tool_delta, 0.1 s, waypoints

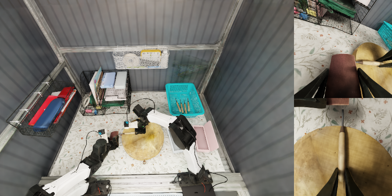R -102 839 397, -44 89 -12, -8 10 99, 13. L -263 824 351, 13 52 85, 95 -31 5, 66. Camera 899, -2 76 65, 100 3 0

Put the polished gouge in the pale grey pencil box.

R477495517503490503487 L504492499500499500484
